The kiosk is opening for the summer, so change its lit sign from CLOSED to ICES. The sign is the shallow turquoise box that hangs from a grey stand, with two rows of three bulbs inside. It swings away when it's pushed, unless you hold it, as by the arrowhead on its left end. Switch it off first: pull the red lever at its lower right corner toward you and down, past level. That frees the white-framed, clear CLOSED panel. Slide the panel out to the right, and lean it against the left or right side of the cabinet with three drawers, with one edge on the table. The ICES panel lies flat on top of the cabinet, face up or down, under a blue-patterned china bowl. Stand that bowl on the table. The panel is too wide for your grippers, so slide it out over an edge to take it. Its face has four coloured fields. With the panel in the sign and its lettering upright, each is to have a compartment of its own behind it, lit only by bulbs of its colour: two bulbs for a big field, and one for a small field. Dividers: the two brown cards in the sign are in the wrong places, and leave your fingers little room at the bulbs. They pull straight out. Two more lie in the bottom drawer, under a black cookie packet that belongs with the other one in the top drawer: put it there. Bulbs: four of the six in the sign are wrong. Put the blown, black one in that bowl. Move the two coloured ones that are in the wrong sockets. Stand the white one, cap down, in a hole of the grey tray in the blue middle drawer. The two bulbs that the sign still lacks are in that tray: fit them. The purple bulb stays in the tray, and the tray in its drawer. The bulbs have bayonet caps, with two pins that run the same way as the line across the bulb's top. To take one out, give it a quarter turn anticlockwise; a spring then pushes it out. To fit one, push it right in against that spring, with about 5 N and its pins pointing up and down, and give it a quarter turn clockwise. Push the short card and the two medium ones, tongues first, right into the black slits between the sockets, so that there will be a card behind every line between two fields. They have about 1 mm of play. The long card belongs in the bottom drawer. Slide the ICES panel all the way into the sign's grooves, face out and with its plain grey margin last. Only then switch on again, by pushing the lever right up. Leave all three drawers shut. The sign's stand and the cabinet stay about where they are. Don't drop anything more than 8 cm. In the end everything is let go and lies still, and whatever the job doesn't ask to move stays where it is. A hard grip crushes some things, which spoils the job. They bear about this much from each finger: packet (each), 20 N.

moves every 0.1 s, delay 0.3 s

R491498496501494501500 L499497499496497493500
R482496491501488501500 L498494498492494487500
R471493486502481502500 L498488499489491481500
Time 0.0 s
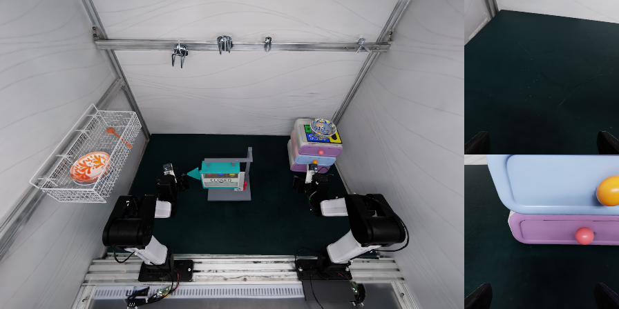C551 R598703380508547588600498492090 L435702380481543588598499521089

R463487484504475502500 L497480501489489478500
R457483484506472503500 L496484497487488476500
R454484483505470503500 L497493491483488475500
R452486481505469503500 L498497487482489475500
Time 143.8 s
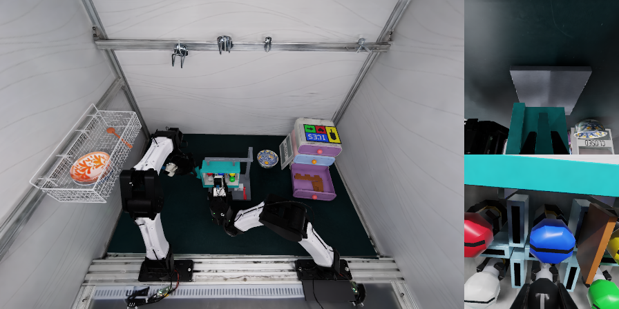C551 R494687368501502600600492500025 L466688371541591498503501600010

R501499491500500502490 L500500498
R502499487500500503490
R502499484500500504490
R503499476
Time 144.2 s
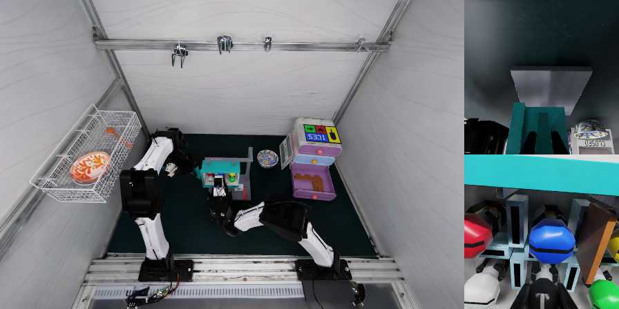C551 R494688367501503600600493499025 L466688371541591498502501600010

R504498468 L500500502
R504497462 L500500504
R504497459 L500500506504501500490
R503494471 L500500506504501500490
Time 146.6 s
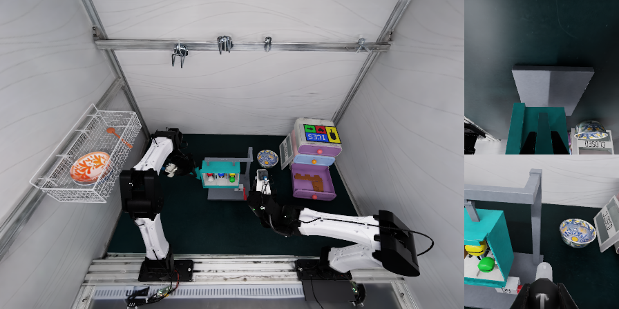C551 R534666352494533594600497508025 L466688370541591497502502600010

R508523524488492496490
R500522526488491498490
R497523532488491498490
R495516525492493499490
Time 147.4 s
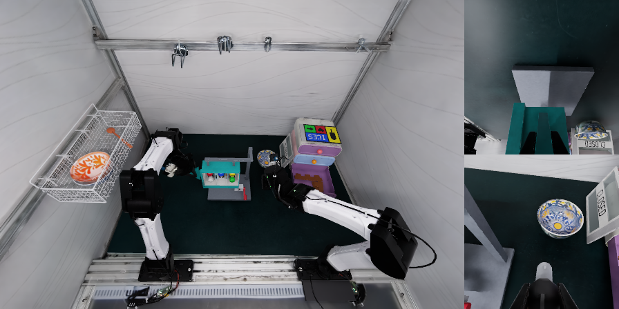C551 R547677369495556583599494510025 L466688370541591497502502600010

R496517525493493500490
R496517528492493500490
R497518536491493500490
R499516528493494500490
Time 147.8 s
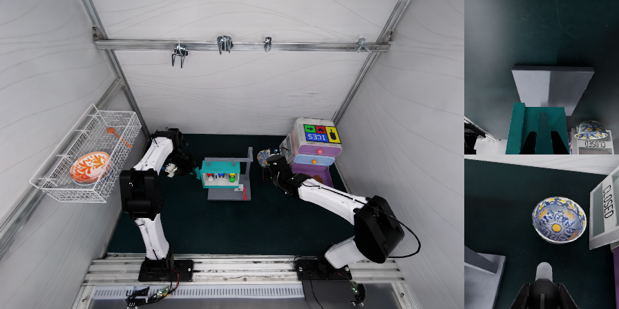C551 R550682379495562579599495510024 L466688370541591497502502600010

R499519525492494499490
R498520526491494499490
R499521534490494499490
R500520526492495499490
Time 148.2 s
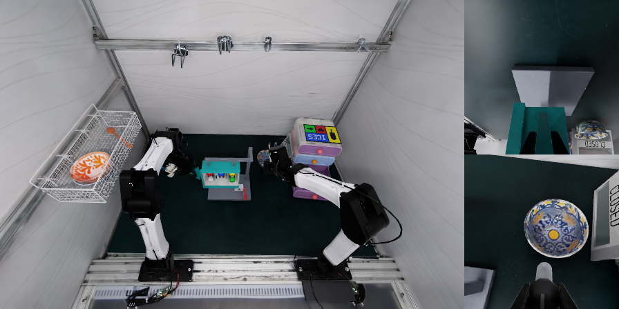C551 R553686390494568573599497511024 L466688370541591497502502600010

R501522523491494499490
R499522522491494499490
R498520525491494500490
R499520521492495500490
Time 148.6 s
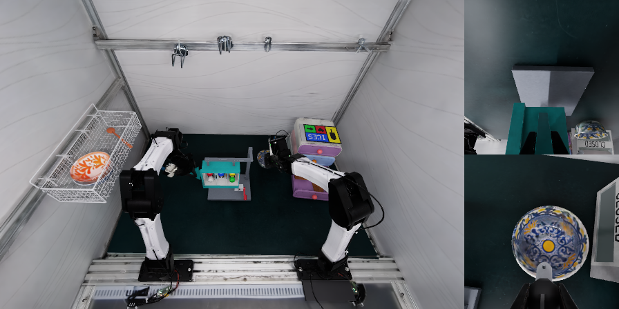C551 R556691400494573568599497512024 L466688370541591497502502600010

R499518510493495499490
R496516507494495499490
R495515507494495500490
R495514510495495500490
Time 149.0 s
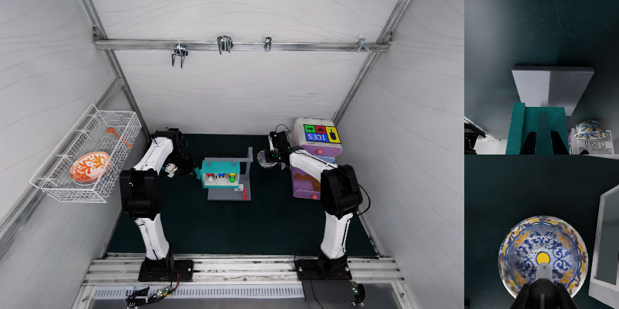C551 R558694408494577563599498513024 L466688370541591497502502600010

R497515508495496500490
R497515506495496500490
R496515505495496500490
R496514506496496500490
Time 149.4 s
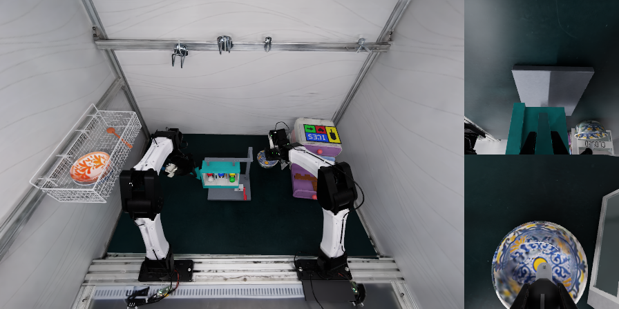C551 R558696412493580560599498514024 L466688370541591497502502600010

R496514506496496500490
R496513503497496500490
R494512501497496500490
R494511499498496500490
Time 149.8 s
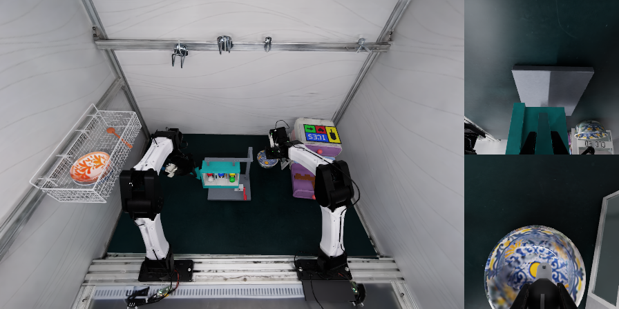C551 R559697414493581558599498514024 L466688370541591497502502600010

R493511500498496500490
R493510500498496500490
R493510500498496500490
R494509499498497500490
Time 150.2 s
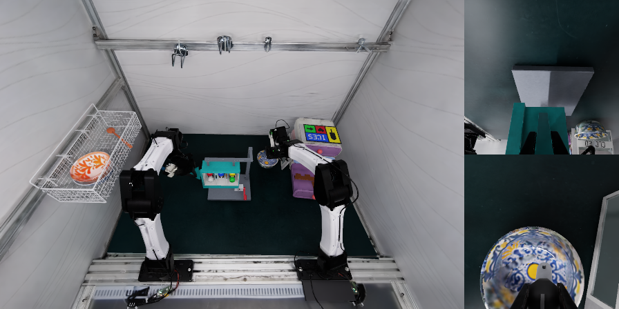C551 R560698415493582557599498514024 L466688370541591497502502600010

R495506499
R497502500
hold
hold
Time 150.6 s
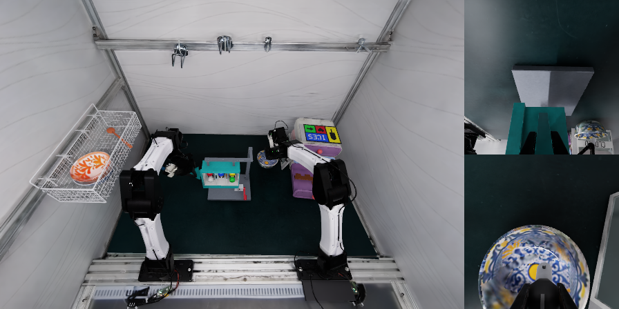C551 R559701414492583555599499517024 L466688370541591497502502600010

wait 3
R498508499
R496514497
R496515497
R496519495
R495521495
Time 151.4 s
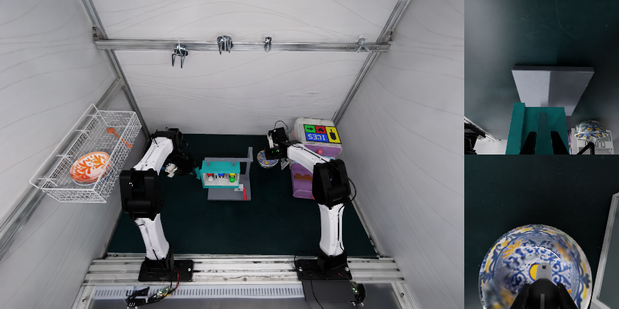C551 R559701415491583555599499517024 L466688370541591497502502600010

R495520495
R495519495
R497514495
R498513496
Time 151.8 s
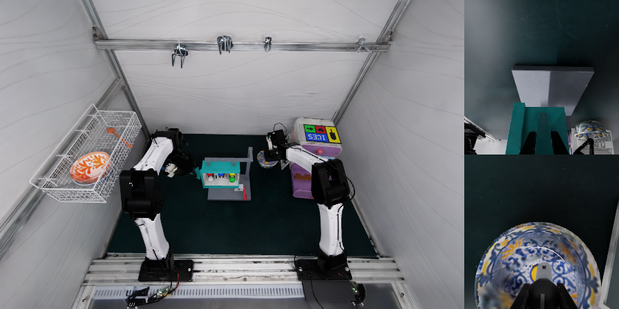C551 R558705414491583555598499518024 L466688370541591497502502600010

R498513497
R498515497
R499515496
R499513495
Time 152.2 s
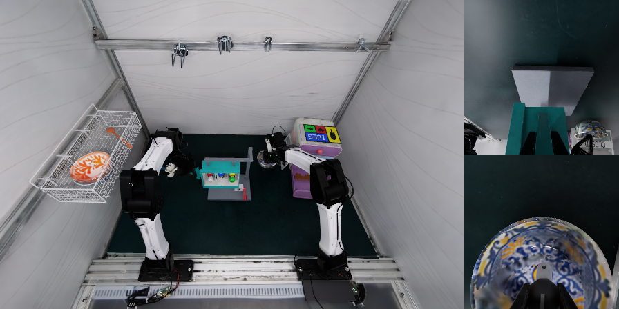C551 R557707414491583555598499518024 L466688370541591497502502600010

R499510495
R499508496
R499508496
R499506496
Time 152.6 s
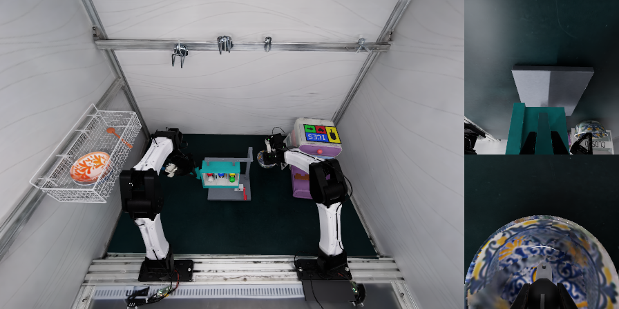C551 R557709414491583555598499518024 L466688370541591497502502600010

R500503498
hold
hold
hold
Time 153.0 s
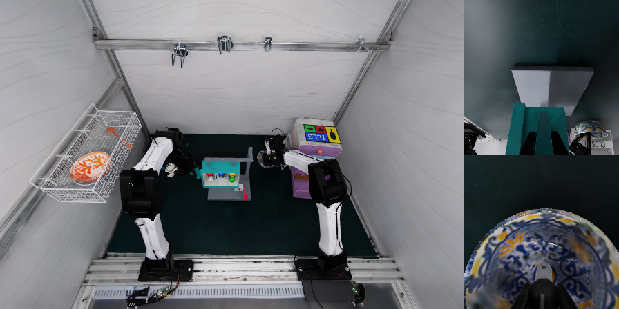C551 R556711413491583555598499518024 L466688370541591497502502600010

hold
hold
hold
R501500500500500500517
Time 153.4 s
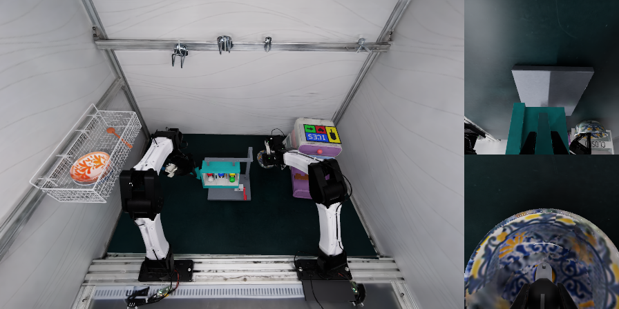C551 R557711413491583555598499517024 L466688370541591497502502600010

R500501499500500500517
R500500500500500500512
R500500500
hold
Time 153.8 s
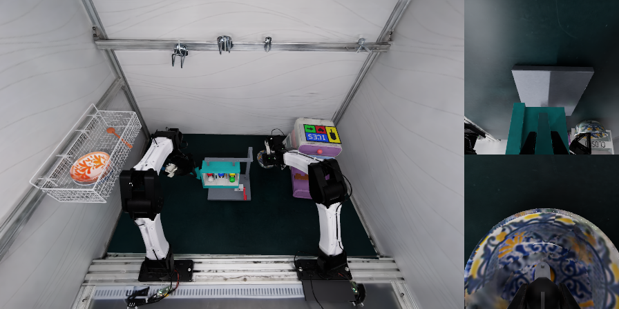C551 R557711413491583555598499517034 L466688370541591497502502600010

hold
R500489499
R501479498
R500466495
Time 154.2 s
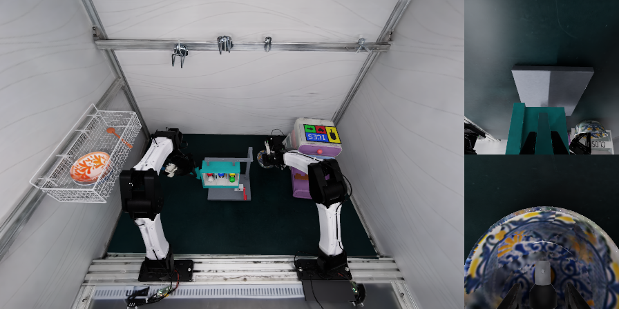C551 R557712413491583555599499517040 L466688370541591497502502600010

R500451493
R498444482504503504500
R494441472507505507500
R493451473508505507500
R492461471508506508500
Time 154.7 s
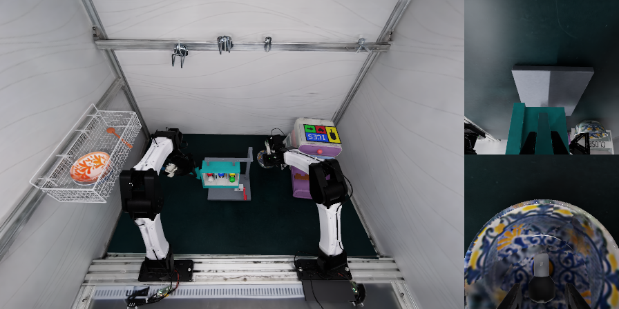C551 R557708411492585553599499516040 L466688370541591497502502600010

R493469470508508510500
R494472463508510511500
R494470476509508509500
R492464479511508510500
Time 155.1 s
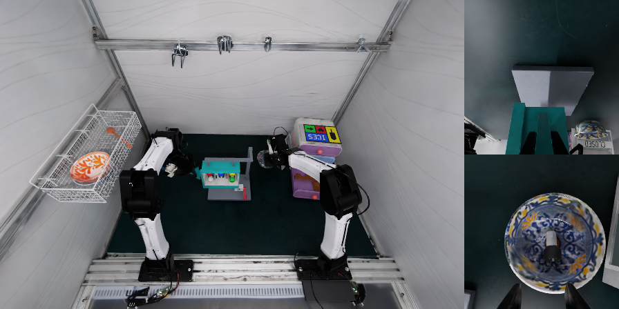C551 R555699401490582557599503513040 L466688370541591497502502600010

R492464477512509511500
R493466466511510512500
R494468475509508510500
R494467477510509511500
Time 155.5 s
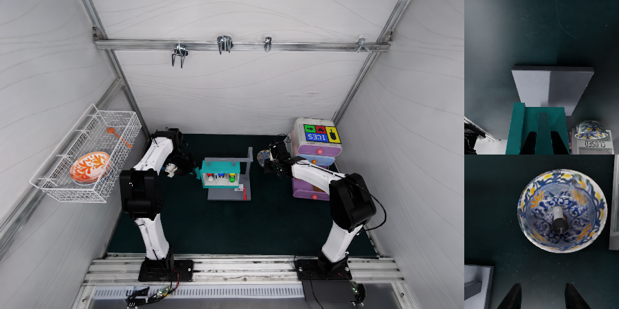C551 R553695390489579560599510506040 L466688370541591497502502600010

R496469475510511511500
R495472463509511511500
R496472473509509510500
R497471475509510511500
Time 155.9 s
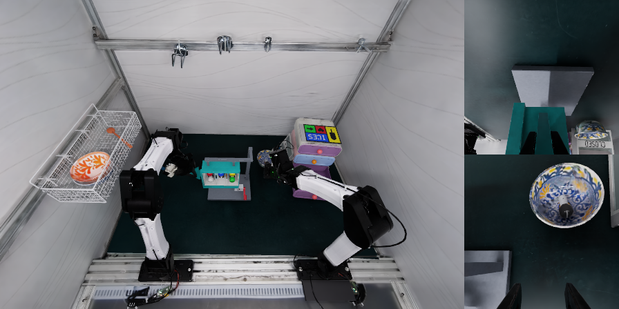C551 R551690379487574566598519499040 L466688370541591497502502600010

R498473473509512511500
R496474464509512512500
R498476473508510510500
R497477476508512512500
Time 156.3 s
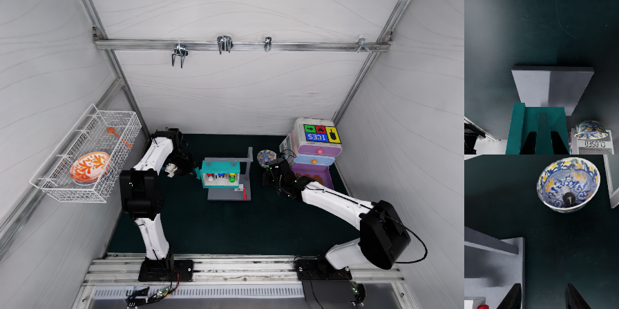C551 R548685368486569571596527493040 L466688370541591497502502600010

R493480475508515514500
R492485476507512512500
R489483482508513515500
R488482489509515517500
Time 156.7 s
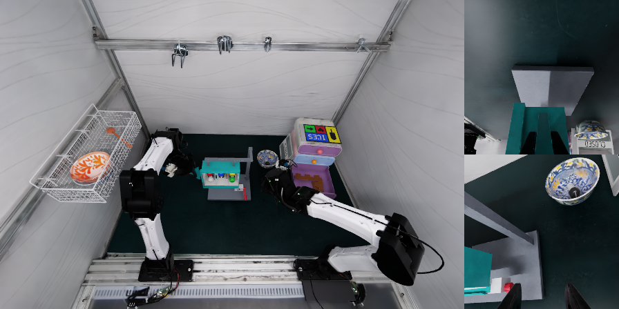C551 R544680360484562577592537489040 L466688370541591497502502600010

R480483492511516520500
R472485494511515522500
R469489501511516523500
R466489506512516525500
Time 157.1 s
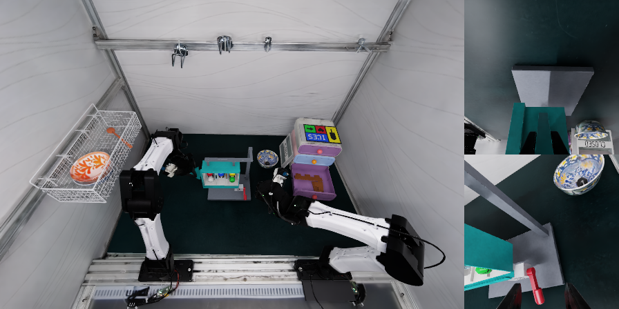C551 R536677352482554582584551484040 L466688370541591497502502600010

R461484509513516527500
R457478511514516529500
R454473512515516531500
R455472511515516532500
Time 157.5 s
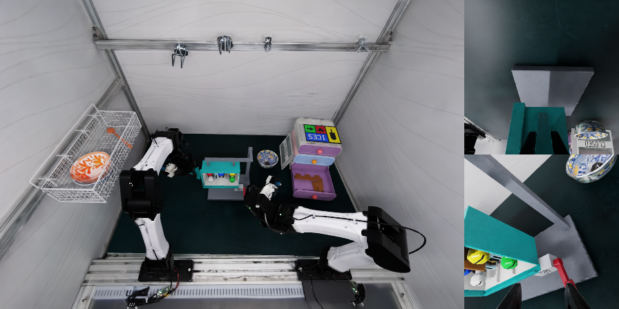C551 R526680350484547587574564480040 L466688370541591497502502600010

R457475510514515531500
R458477509514515530500
R458478508514514530500
R458479507513514529500
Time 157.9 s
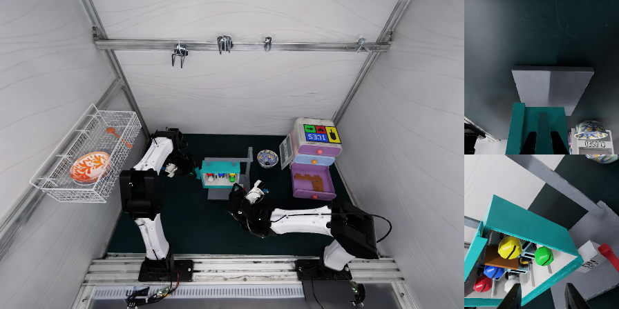C551 R511679353485532593555581480040 L466688370541591497502502600010

R461480506512513528500
R466481505511513526500
R474483504509511521500
R480485504507509517500
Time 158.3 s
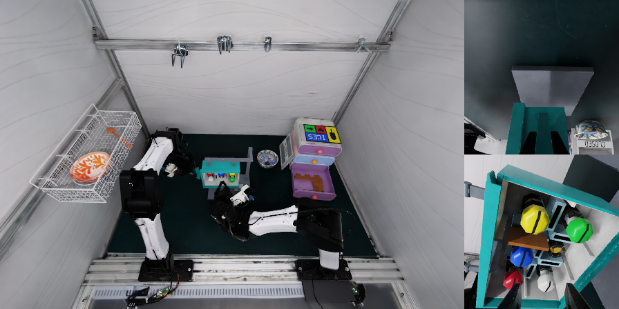C551 R496678355489518598530594486040 L466688370541591497502502600010

R484487505506508514500
R486488505505506512500
R488491504504505509500
R493493505503503505500
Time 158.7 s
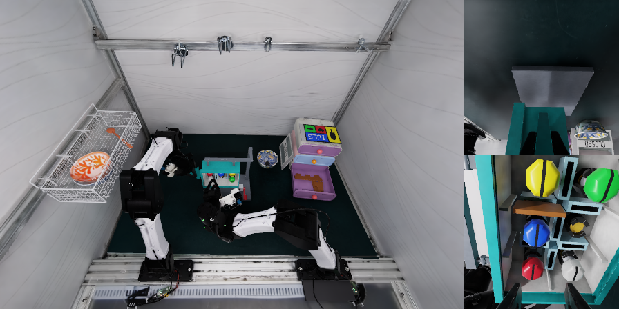C551 R487676356496508600510599493040 L466688370541591497502502600010

R495493506502502502500
R497494508
R497494511
R497496511
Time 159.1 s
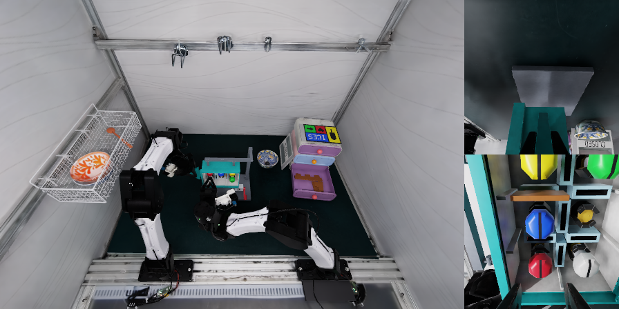C551 R484675358500504600500600496040 L466688370541591497502502600010

R498497510
R498498508
R498498506
R497498505
